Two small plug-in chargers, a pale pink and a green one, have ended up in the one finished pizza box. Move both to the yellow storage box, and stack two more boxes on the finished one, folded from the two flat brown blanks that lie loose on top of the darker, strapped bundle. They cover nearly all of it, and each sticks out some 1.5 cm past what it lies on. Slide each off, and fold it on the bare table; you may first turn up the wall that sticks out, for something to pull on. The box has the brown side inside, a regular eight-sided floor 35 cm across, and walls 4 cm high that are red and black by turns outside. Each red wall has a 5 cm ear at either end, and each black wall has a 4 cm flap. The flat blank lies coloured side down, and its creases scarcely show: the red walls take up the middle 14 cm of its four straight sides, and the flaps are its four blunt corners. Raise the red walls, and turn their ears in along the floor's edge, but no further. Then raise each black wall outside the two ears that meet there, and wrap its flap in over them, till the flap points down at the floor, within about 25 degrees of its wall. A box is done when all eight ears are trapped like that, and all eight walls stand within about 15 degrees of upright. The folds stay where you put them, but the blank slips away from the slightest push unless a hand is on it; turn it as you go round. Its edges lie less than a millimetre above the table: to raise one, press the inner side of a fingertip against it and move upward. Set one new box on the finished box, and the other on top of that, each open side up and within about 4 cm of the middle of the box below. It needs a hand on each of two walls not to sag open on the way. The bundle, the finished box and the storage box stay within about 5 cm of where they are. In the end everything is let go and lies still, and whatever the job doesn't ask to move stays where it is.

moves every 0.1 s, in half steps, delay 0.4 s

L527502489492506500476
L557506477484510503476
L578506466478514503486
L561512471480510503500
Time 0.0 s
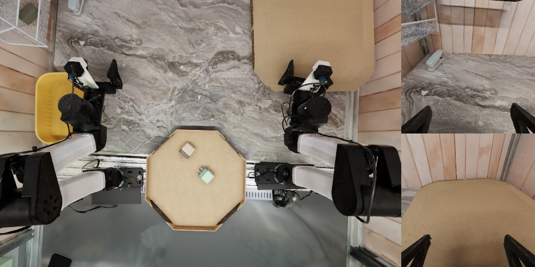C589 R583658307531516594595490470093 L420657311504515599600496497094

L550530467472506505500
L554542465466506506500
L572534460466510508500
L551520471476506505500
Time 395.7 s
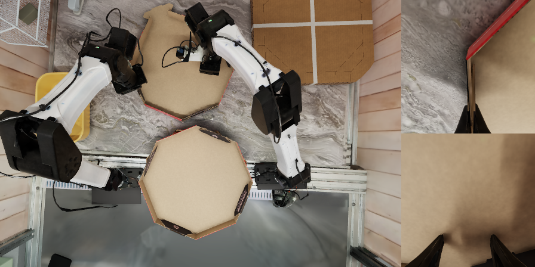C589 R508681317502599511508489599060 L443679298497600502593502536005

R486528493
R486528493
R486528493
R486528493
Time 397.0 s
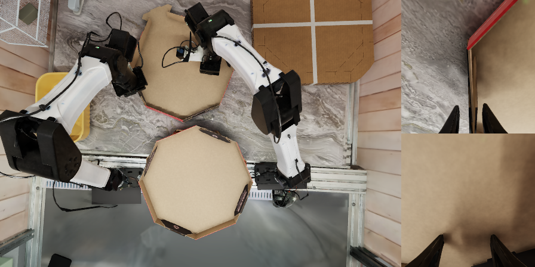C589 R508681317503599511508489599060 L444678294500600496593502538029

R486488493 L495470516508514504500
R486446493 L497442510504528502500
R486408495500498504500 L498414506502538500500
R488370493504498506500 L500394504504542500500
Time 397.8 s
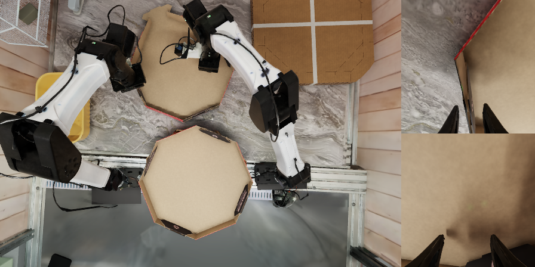C589 R506675320502599512508487599060 L443671298498600501597501523029

R495450480 L493516568490532503500
R493450482 L496508570492532502500
R491452486502498506500 L498504572494532500500
R492456492504498506500 L498502574494532500500
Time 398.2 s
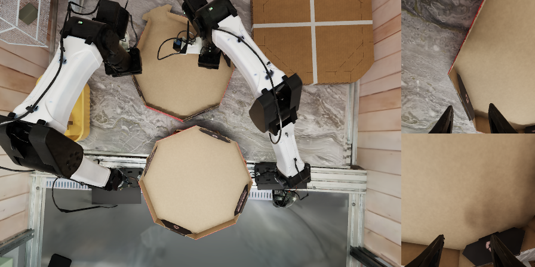C589 R507671319502599512508488599060 L444664309499600505600501506042

R494470498504500504500 L498506570492530502500
R498488502 L496508536490522503500
R500504502 L494528502488524503500
R500508502 L493542480488526501500
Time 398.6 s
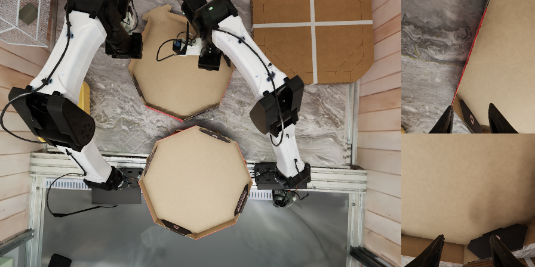C589 R506666317501599511507489599060 L444665324499600505600502491042

R500508502 L495548484492526500500
R500508502 L498534494496520498500
R500508502 L500520508502516498500
R500508502 L501516512504514498500
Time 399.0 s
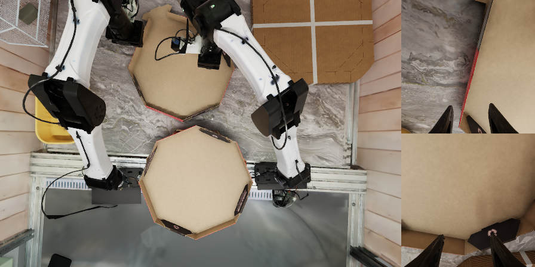C589 R506663317500599513507488599060 L444668329498600503598503479042

R500508502 L500522506502514498500
R500508502 L500526502500512498500
R500508502 L500524502500512498500
R500508502 L500522504502512498500
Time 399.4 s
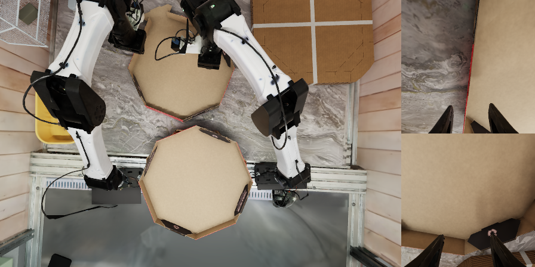C589 R506663317500599513507488599060 L443673328498600501595502470042

R500508502 L500522504502512498500
R500508502 L500518502500508498500
R500506502 L500508504
R500508502 L500504504
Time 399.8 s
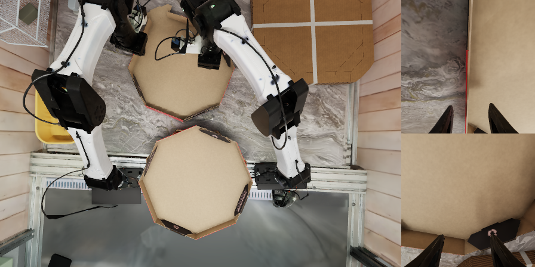C589 R506663317500599513507488599060 L443676328498600501593502463042

R500506500 L500504502
R500506502
hold
hold
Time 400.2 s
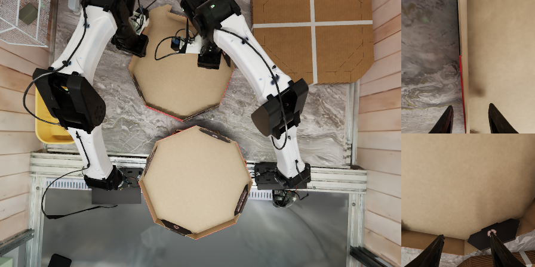C589 R506664317500599513507487599060 L443678328498600502592503460042

hold
hold
hold
hold
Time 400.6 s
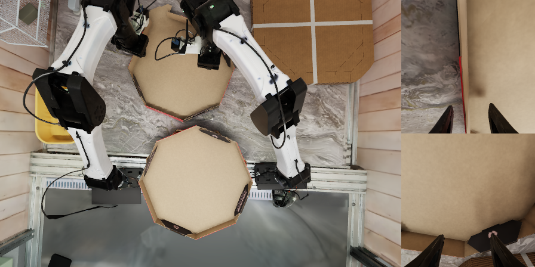C589 R506665317500599512507488599060 L443678328498600502592503460042

hold
hold
hold
hold
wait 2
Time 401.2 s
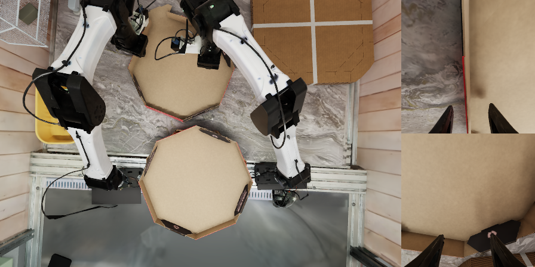C589 R506664317500599512507488599060 L443679328498600501592502460042

L502498502502500500460
L502498502502500500460
L502498502502500500477
hold
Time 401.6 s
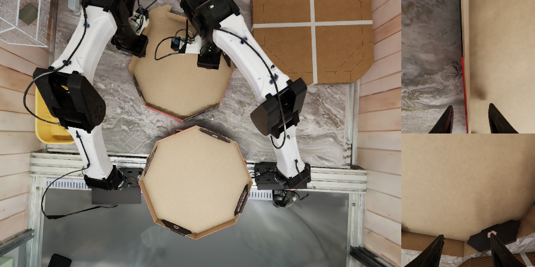C589 R506664317500599512507488599060 L443679328498600501592502460042

hold
hold
L498482498
L498468498
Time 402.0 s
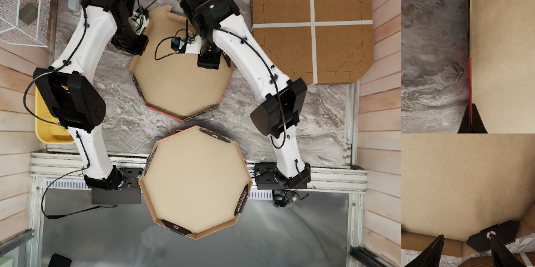C589 R506664317500599513507488599060 L443679329498600502592502460001

L489460481500484500499
L480454465500470500499
L477458447500456500499
L475456441504448500499
L481462445506444500499
L487470447508442500499
L495476448508442500499
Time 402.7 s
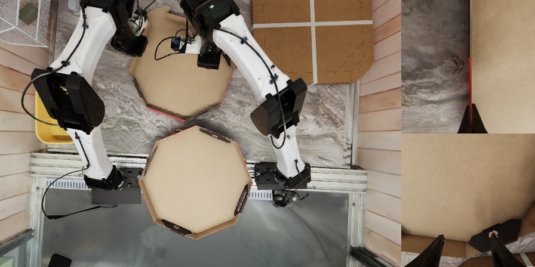C589 R506664317500599513507488599060 L442678324498600499595502468001

L501478446508440500499
L511476447508442500499
L517476445508440500499
L531478440508442502499
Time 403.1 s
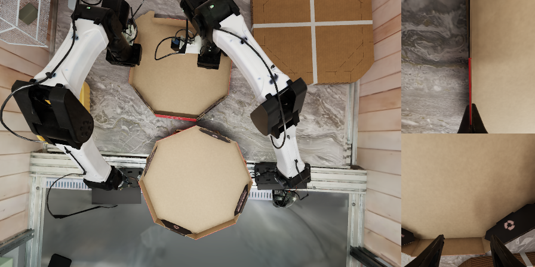C589 R506664317500599513507488599060 L439676314497600498600502493001

L537480438508442500499
L541482436506442500499
L543484438506440500499
L547486438506438500499
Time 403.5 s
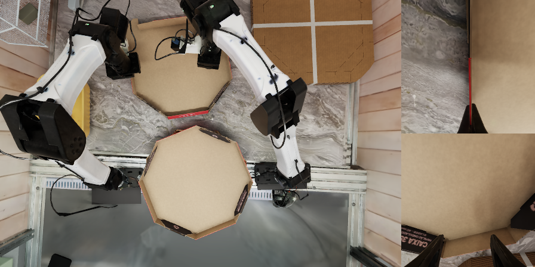C589 R506664317500599513507488599060 L440675304497600498598503520001

L549488437506440500499
L536486456506454500499
L532488464504458500499
L529490471504462500499
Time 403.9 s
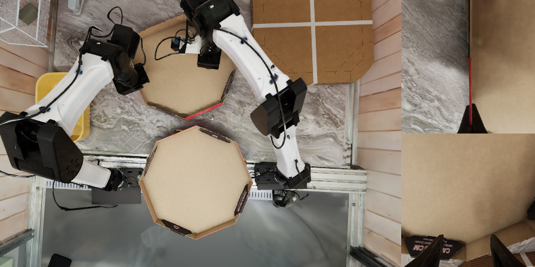C589 R506664317500599513507488599060 L448675294497600498590503543001

L528492465504466502499
L524490465502470502499
L517488473502476500499
L505494484502482500499
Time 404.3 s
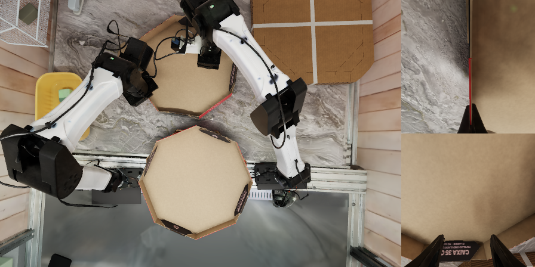C589 R506664317500599512507488599060 L454675288498600499580503560001

L499500488502488502499
L497504488502492502499
L497502490
L497504490
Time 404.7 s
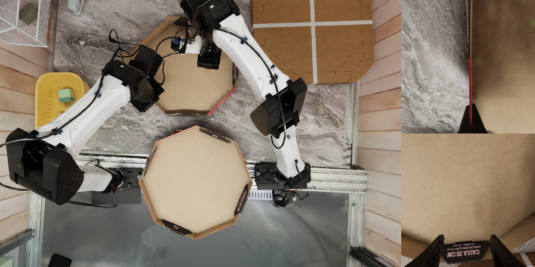C589 R506664317500599512507488599060 L458676284498600499573502568001

L498506492
L498506492
L498502492
L498500492
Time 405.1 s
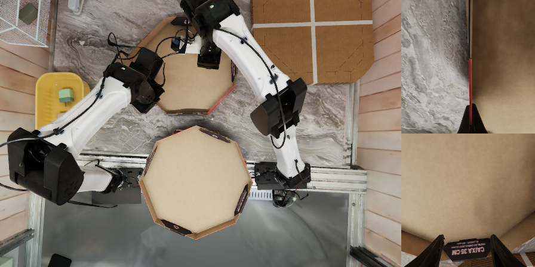C589 R506664317500599512507488599060 L458677284498600499571502570001

L497500490
L497500490
L497500488
L495498490
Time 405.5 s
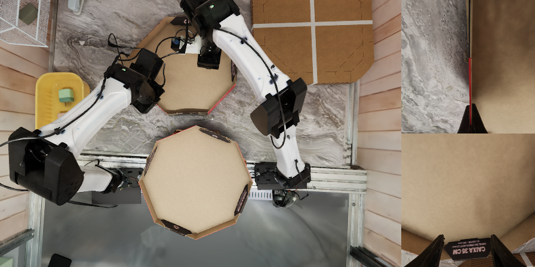C589 R506664317500599512507488599060 L458678284498600500571501570001

L496496492
L496496496
L496496496
L494496496
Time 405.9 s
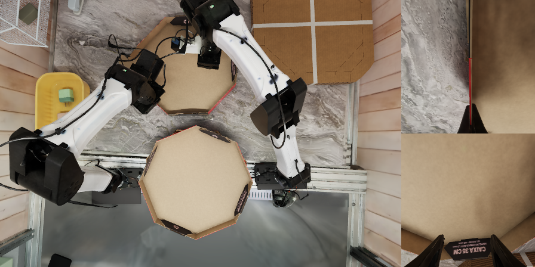C589 R506664317500599512507488599060 L458679284498600500570501571001

L494496496
L496496498
L498498500
hold
hold
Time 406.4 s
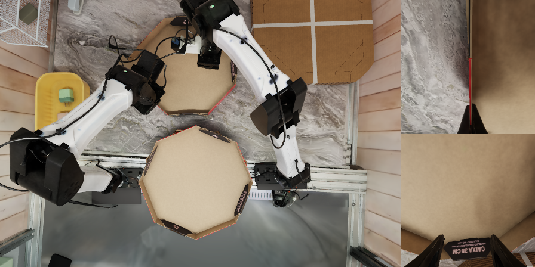C589 R506664317500599512507488599060 L458678283498600500570502571001

hold
L500500502500500500529
L500498502500500500529
L500498502500500500520
hold
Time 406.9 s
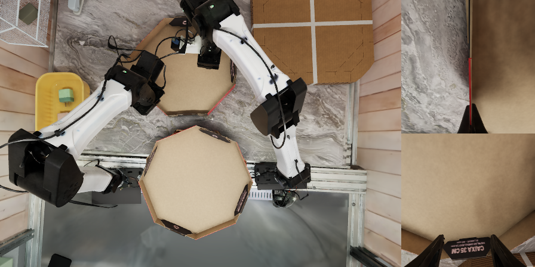C589 R506664317500599512507488599060 L458678283497600500570502571001

L502500504
L504500504
R500474500506500504500 L504472504502516498500
R500450500512500507500 L504444504502530498500
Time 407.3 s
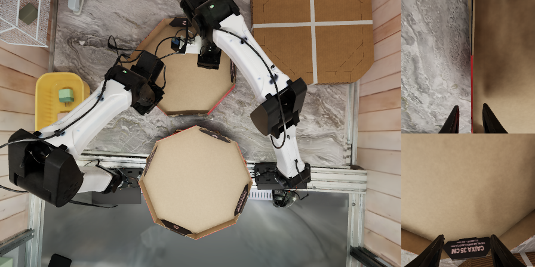C589 R506664317500599512507488599060 L457678283496600499570503571028

R519460479506500506500 L504428504502538498500
R538468456500500502500 L502424500500540498500
R549478445498500498500 L498436492498538500500
R528504467 L468464500494540502471
R514528491504498504500 L441486513494540502471
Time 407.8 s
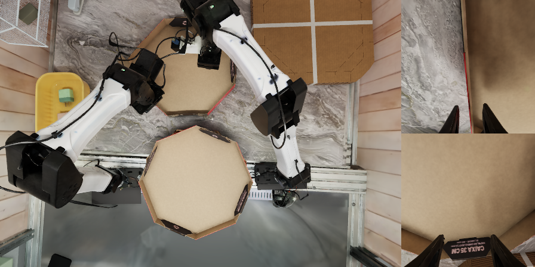C589 R507664316500599512507488599060 L458672284497600501577501564028

R500540508506498506500 L431498524496538502488
R497548514508500506500 L422502534498538500500
R497554514506500506500 L426504538500542498500
R499554512506500504500 L432504538500540498500
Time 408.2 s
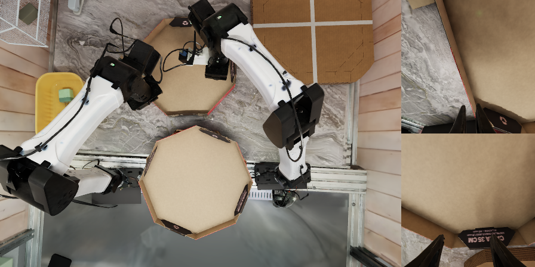C589 R512666307504600507507493600060 L455665284497600501588502548000

R499546512504500504500 L430506542500542498500
R501538510 L434510541500542498500
R502532508 L436516539498542500500
R504524504 L455516528498532500500
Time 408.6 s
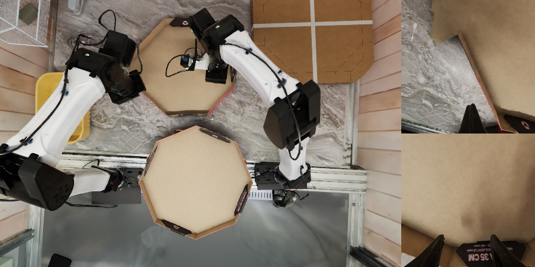C589 R512674307503600508506492599060 L442664289497600501594502535000

R504520504 L479528519498528498500
R506520502 L495538512498524498500
R506522500 L499548512500520498500
R508522498 L498552508498516498500
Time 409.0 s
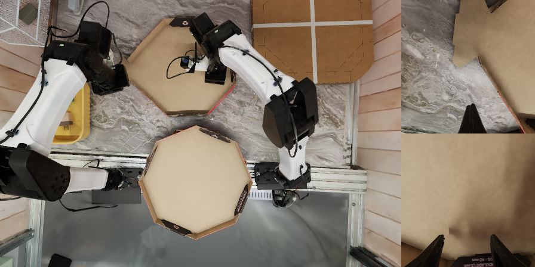C589 R512678308502600510506490599060 L432665294497600502598503519000

R508520498 L498548506498514498500
R508518498 L500542508500510498500
R508516498 L500540506500510498500
R508516500 L498540504500508498500
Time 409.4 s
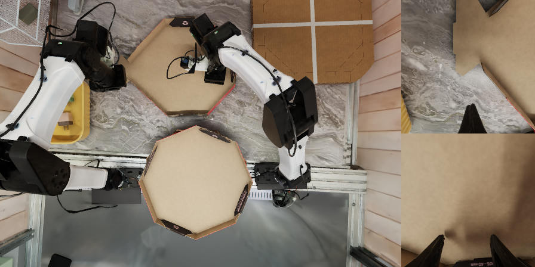C589 R511679309502599510506490599060 L431668295497600502600503508000

R508518498 L498540504498508498500
R508518498 L498538504498506498500
R508516498 L500532504
R508514498 L498526502
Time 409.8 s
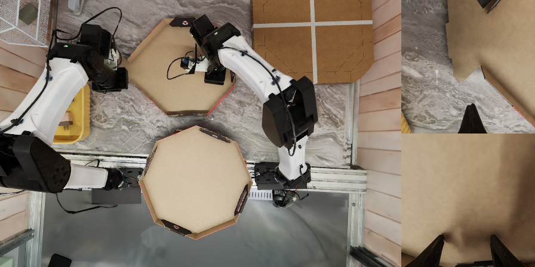C589 R511680309502599510506490599060 L431671295497600502600503503000

R508514498 L498522502
R508514498 L498522502
R508514498 L498522500
R508514498 L498518500
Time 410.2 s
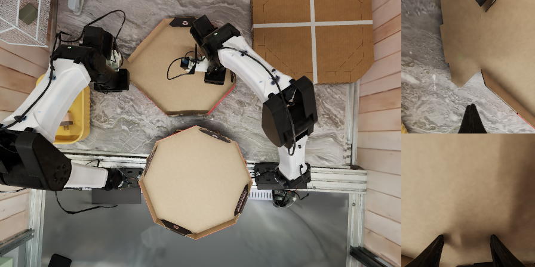C589 R511681309502599510506489599060 L431673295497600502600503500000

R508512498 L500512500
R508512498
R508512498
R508512498
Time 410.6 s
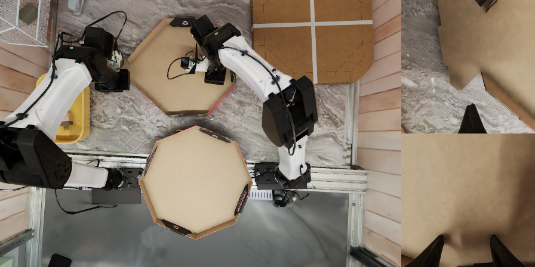C589 R511681309501599510506490599060 L431676295497600501600503499000

R508512498
R508512498
R508512498
R502518498 L523508515
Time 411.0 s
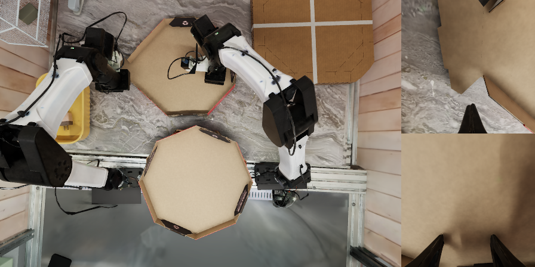C589 R511681309501599510506490599060 L431676296497600502600503500000

R496526500 L546514532
R496526500 L546512536
R496526500 L555498549
R496526498 L553488557506496500500
R496526498 L545480556506496500500
R496526498 L536482540
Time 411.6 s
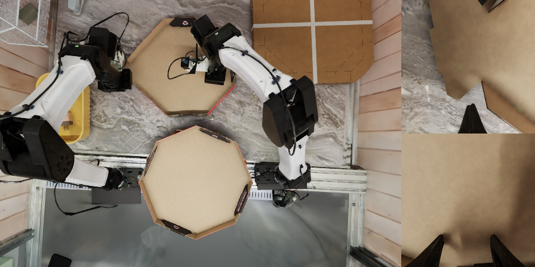C589 R511681309501599510506490599060 L434680298497600499600503499000

R498526498 L519482515
R498526498 L512482505
R498526498 L508484502
R498526498 L508486504
